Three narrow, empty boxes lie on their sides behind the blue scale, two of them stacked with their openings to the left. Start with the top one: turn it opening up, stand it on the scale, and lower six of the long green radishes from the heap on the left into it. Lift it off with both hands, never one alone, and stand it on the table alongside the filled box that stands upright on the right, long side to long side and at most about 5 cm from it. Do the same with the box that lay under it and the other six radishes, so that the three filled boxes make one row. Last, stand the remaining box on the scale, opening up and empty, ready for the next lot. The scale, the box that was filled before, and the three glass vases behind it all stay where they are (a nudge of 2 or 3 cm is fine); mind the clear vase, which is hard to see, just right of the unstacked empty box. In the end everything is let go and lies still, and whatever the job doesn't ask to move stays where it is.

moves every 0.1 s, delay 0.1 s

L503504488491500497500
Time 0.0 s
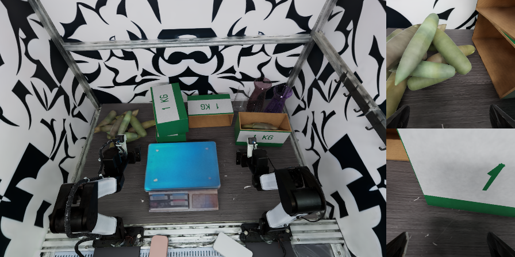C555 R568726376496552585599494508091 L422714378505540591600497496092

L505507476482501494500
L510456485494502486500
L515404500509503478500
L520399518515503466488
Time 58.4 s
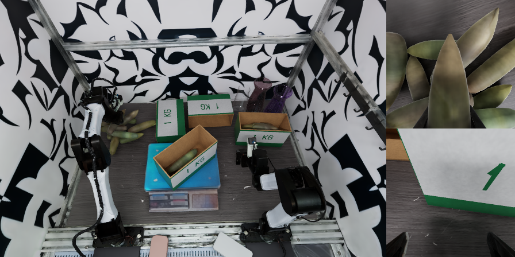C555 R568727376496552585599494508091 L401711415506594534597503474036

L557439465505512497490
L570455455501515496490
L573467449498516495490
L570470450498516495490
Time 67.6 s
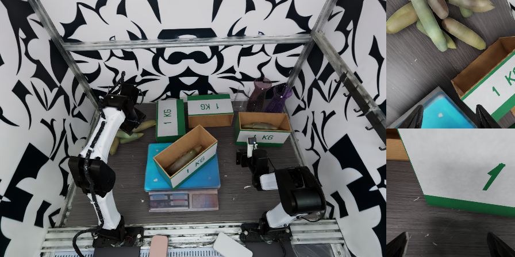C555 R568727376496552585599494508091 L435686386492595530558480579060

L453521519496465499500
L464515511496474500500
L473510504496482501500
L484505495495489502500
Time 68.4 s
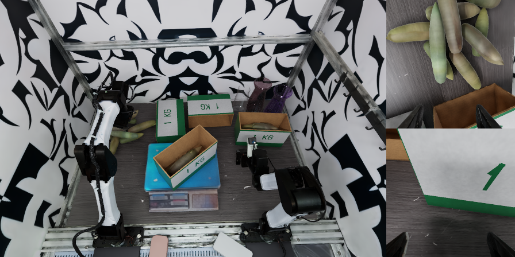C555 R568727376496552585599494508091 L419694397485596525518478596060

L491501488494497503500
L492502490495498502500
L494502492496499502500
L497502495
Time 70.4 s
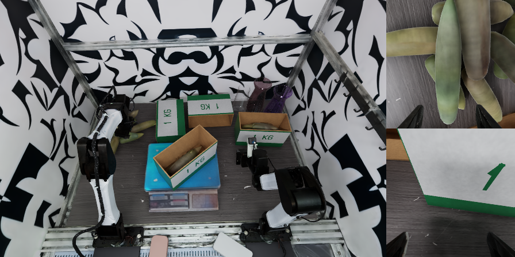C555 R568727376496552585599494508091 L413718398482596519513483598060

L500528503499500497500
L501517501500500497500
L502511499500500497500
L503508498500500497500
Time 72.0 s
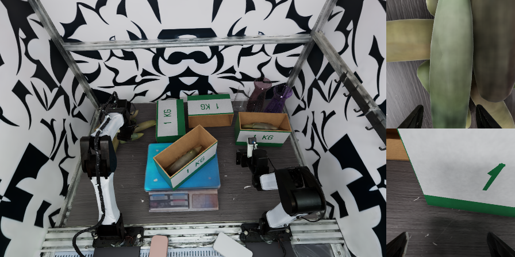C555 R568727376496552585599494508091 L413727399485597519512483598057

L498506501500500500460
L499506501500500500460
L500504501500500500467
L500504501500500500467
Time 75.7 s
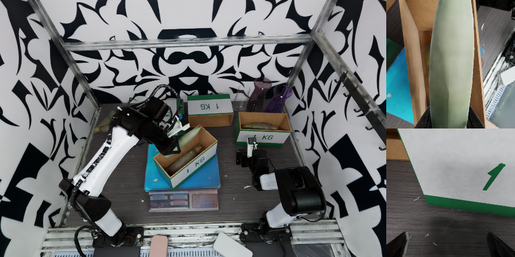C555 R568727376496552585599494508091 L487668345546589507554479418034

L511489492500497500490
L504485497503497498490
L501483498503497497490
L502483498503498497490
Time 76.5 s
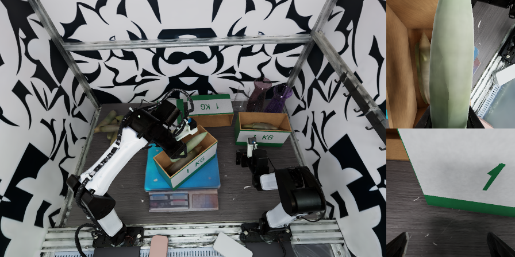C555 R568727376496552585599494508091 L491669343543590506556478420034

L499492498
L499493499
L499495499
L499496499
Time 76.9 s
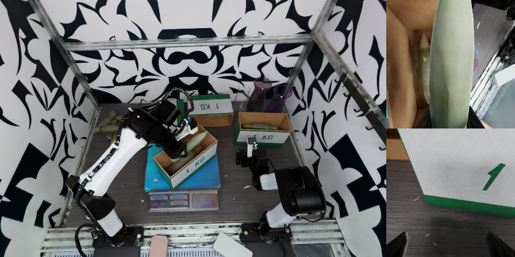C555 R568727376496552585599494508091 L491667342544590507556479420034

L500497499
hold
hold
hold
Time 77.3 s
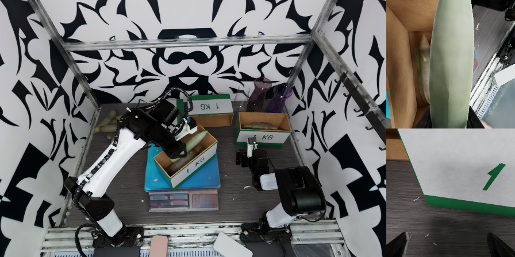C555 R568727376496552585599494508091 L491666342544589507556479420034

hold
L500512501498499503490
L499524502496499507490
L502543504492499510490
L505560506489500513490
L507566507489500512490
L507564508492500510490
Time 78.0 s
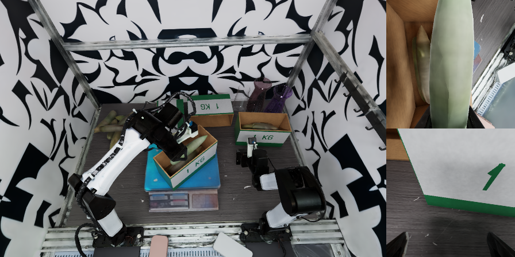C555 R568727376496552585599494508091 L491672341540592504557479421034

L503555505494499507490
L501548503496499505490
L500542502496499505490
L498537500496499505490
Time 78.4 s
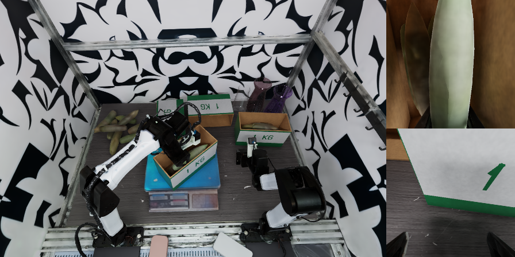C555 R568727376496552585599494508091 L491688342532595496559477422034

L499526500497500504490
L499521500497500503490
L500517500497500503490
L499516499497500503490
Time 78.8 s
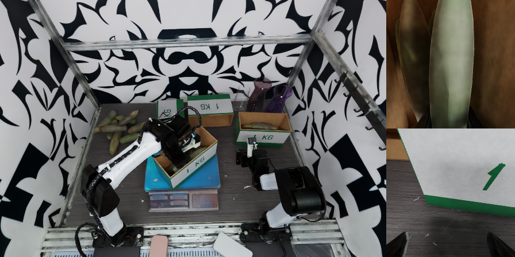C555 R568727376496552585599494508091 L491693342530595495559477423034

L498516499496500503490
L498517498496500503490
L498515498497500503490
L498513499497500503490
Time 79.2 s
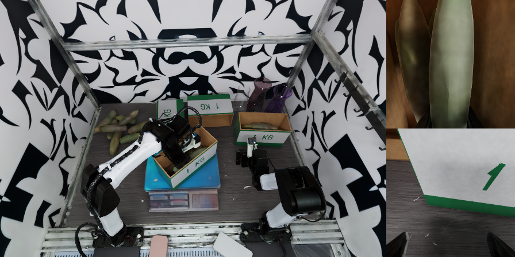C555 R568727376496552585599494508091 L491694342530595495559477423034

L498513499497500503490
L499513499497500503514
L499513499497500503511
L498513499497500503510
L497513502498499503500
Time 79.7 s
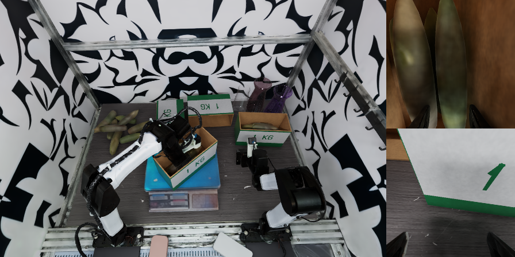C555 R568727376496552585599494508091 L492694341531595494559476423044

L497513502498499503500
L497513502498499503500
L497513502499499503500
L497513502499500503500
L493502496497500505500
L488490490495500506500
L493466495499500500500
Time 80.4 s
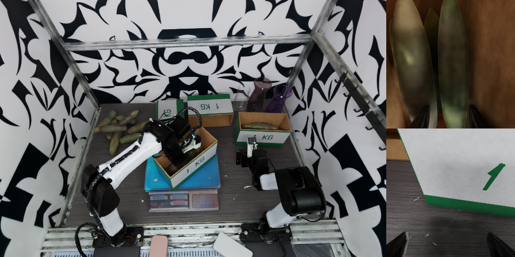C555 R568727376496552585599494508091 L492694341530595494559476423044

L498442500505500493500
L501418506513496484500
L498408506518492479500
L477428511514479483500
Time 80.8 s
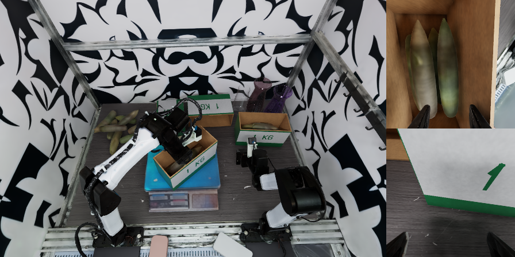C555 R568727376496552585599494508091 L493683343535594499558478422044

L460449519509468487500
L450478529502460493506
L447500536497456497506
L448509539496455498507
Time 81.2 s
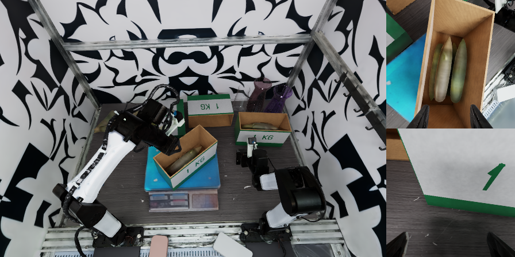C555 R568727376496552585599494508091 L482666349543588521577477440048

L448508539497454498500
L447503539500454497505
L447499539502453497500
L445500539503453497500
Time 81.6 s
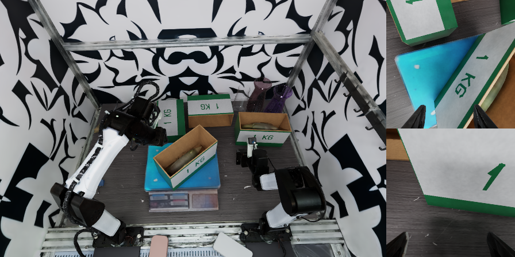C555 R568727376496552585599494508091 L465674360529591530595475482055

L444501539503452497500
L443504540503452498505
L443507541502452498505
L442512542502452498500
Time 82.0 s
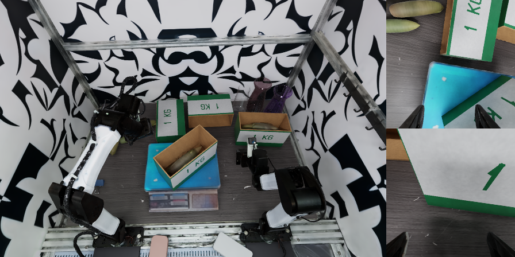C555 R568727376496552585599494508091 L448677371514590540593474527059

L441512542502452498500
L440508542505451498500
L439504543506451499500
L439503541507451499500
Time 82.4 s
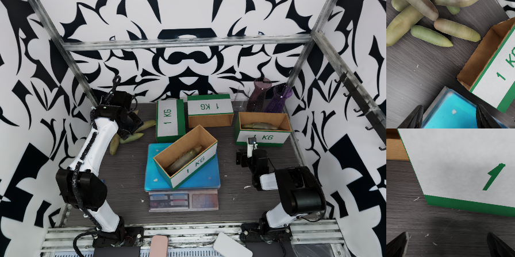C555 R568727376496552585599494508091 L431685382495592539570475567060

L438503540507451500500
L438506536507453501500
L438507534506454501500
L444505532506460501500
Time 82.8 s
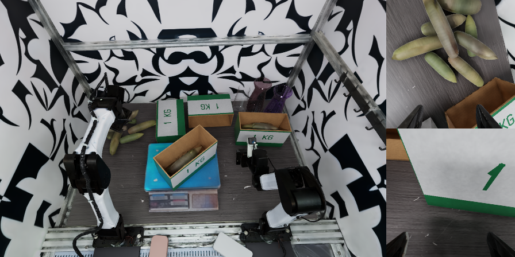C555 R568727376496552585599494508091 L416690394481591536538473589060

L449502531505465502500
L462498521504475502500
L472496513503482502500
L482494500501489502500
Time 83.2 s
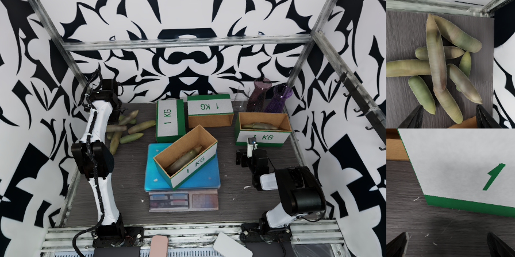C555 R568727376496552585599494508091 L401695407469589533504467594060

L488492496500493502500
L490492493499495503500
L490492494499496503500
L491493494499496503500
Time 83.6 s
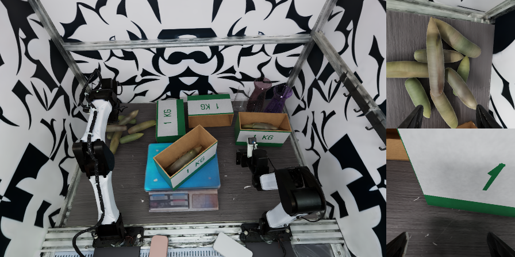C555 R568727376496552585599494508091 L399695408467589532499466594060

L491493495499497503500
L492494495499498502500
L494497496
L497499498
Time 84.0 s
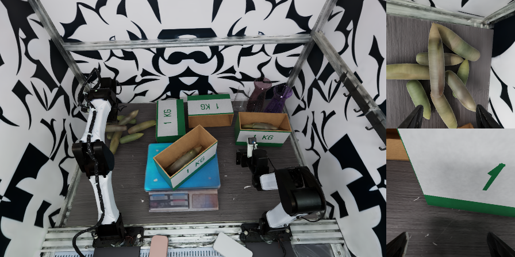C555 R568727376496552585599494508091 L398693407465588531497466594060

hold
hold
hold
hold
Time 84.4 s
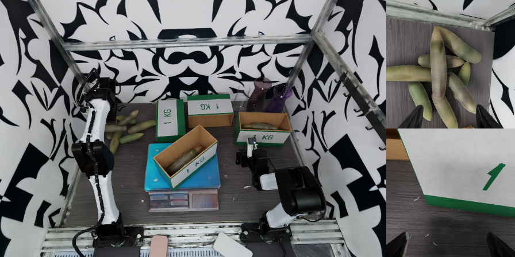C555 R568727376496552585599494508091 L397693407464588530497467594060

hold
L499513504498499500500
L497525508495499500500
L494545505490499500505
L492559500486499500505
L488554502489499500500
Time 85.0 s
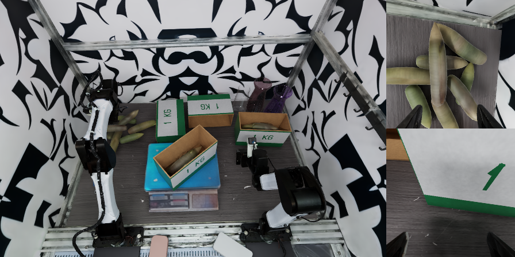C555 R568727376496552585599494508091 L396702409464590525496472596063

L485544508494499500500
L484535509
L485528509500500500500
L488523507
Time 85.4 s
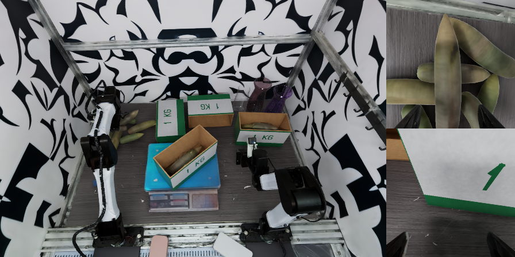C555 R568727376496552585599494508091 L392717410464592515494481598065

L490526504
L492529500497502500500
L493528498496501499500
L496520499
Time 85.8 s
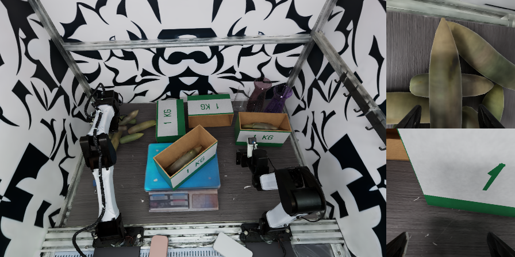C555 R568727376496552585599494508091 L389723411464592515493481598065

L498513498
L499507499
L500505499
L500505499
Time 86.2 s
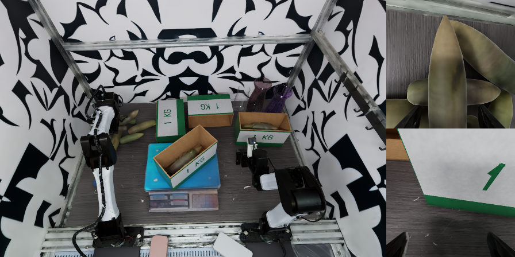C555 R568727376496552585599494508091 L388726411464592514493483598065

L500505499
L500505499
L500505498
L501504498
L502503499
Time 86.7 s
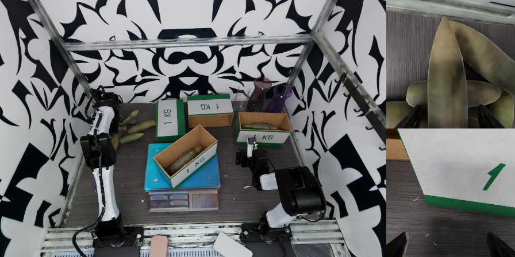C555 R568727376496552585599494508091 L388727410464592513494483598065

L502500500
hold
hold
hold
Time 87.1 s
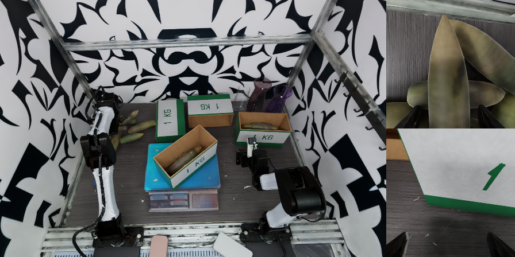C555 R568727376496552585599494508091 L388727410464592513494484598065

L501499500501500500460
L501499500501500500460
L500499500501500500460
L501498500500500500463
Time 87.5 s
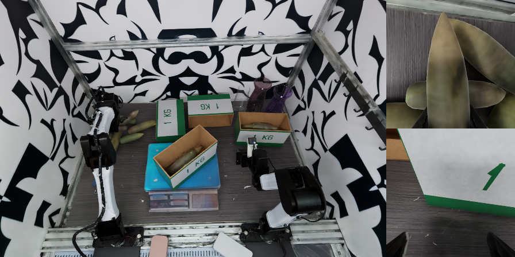C555 R568727376496552585599494508091 L388728410464593513494483598038

L501498500500500500463
L501498500500500500463
L500498500
L501498500
L501498500
L500498500
L501488493498501500490
L502478485496502501490
L507451497502509502490
L512425508507515504490
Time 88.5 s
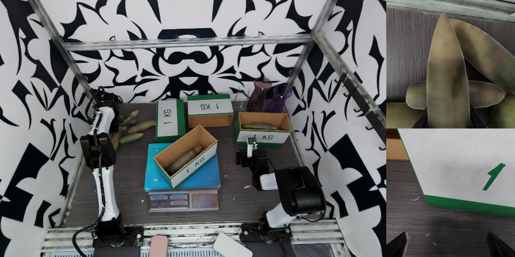C555 R568727376496552585599494508091 L388727410465593513495485599038

L525414501508526506490
L538409493508536507490
L550421477503543507490
L553436476501545507490
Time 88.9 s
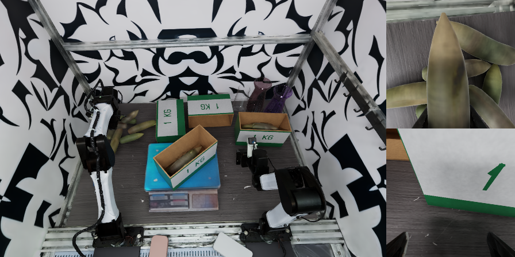C555 R568727376496552585599494508091 L395710406467592520519486597038

L549451478501546508490
L547459478500546508490
L546458478501546508490
L546453480504547508490
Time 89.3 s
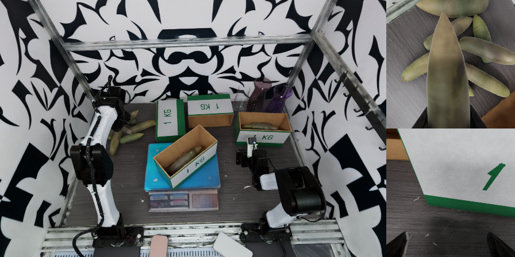C555 R568727376496552585599494508091 L412699396474593528560493580038

L546452478505547508490
L547453477505547508490
L546455477506546509490
L546458475505546509490
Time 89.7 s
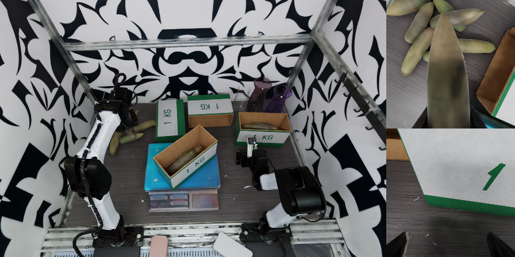C555 R568727376496552585599494508091 L425689389483592536587497549038

L545460473505546510490
L545460473506546509490
L544460472506546509490
L544460472507546509490
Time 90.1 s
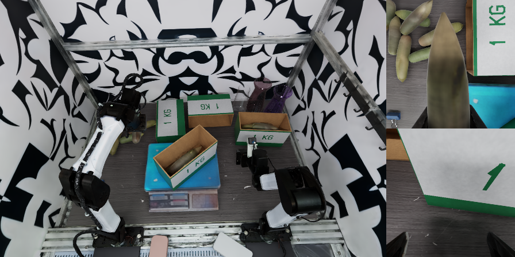C555 R568727376496552585599494508091 L441679380496591542600505499038

L542458473508545509490
L541455474509543508490
L544452475511536506490
L546453475511529504490
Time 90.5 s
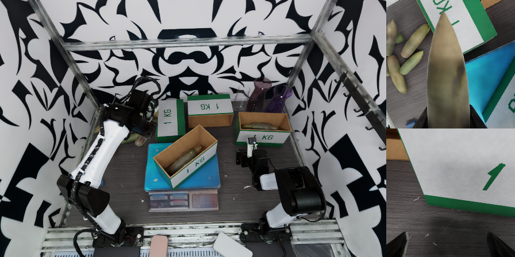C555 R568727376496552585599494508091 L455672372507591541589513456038

L557468469508521503490
L564484465505515503490
L562500467502509504490
L556508474500504504490
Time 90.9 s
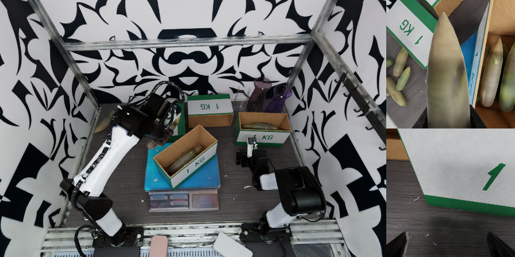C555 R568727376496552585599494508091 L476665359515590541572518433038

L539505488502500502490
L526498496504497500490
L511491503506496498490
L505486507507495497490
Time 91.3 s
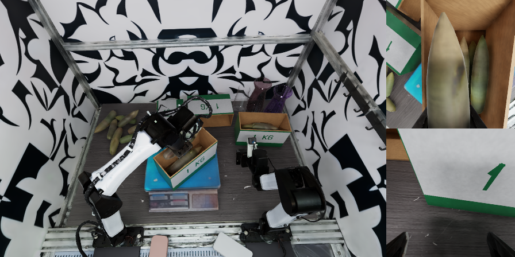C555 R568727376496552585599494508091 L489671352513593535566519427038

L502487508506496497490
L503487507506497497490
L503487507506497497490
L504488507506497497490
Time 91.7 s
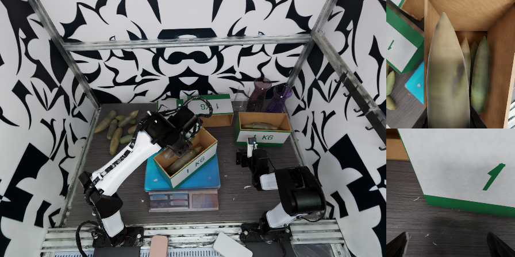C555 R568727376496552585599494508091 L489670352512592537567519429038

L504489506505498497490
L503493505504498498490
L503496504503499498490
L503498503
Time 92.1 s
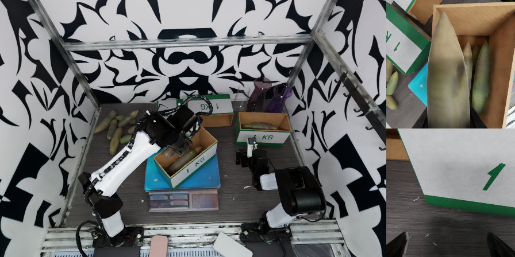C555 R568727376496552585599494508091 L489668353512591540569521431038

L502498502
hold
hold
hold
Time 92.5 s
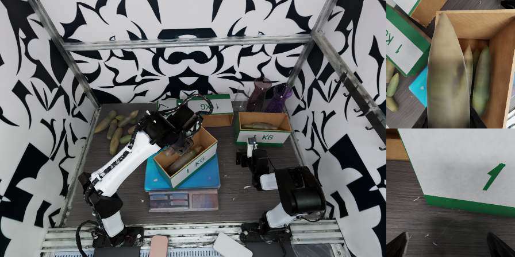C555 R568727376496552585599494508091 L490667354513590542570521431038

hold
hold
L503508503
L507516507501501499490
L505533507499501501490
